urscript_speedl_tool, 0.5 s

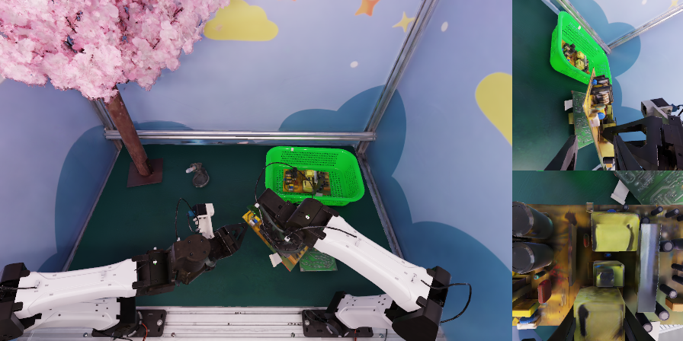R 58 663 303, -16 93 33, 68 34 -65, 37. L -36 633 313, 64 29 71, 54 -83 -15, 36. Camera 879, 1 77 63, 100 -1 0

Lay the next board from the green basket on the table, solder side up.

speedl(in_tool([0.001, -0.001, 0.000, -0.01, 0.00, 0.00]), a=5) # right
rq_move(255) # right
speedl(in_tool([-0.049, 0.004, -0.005, -0.10, 0.02, -0.11]), a=5) # left
rq_move(154) # left
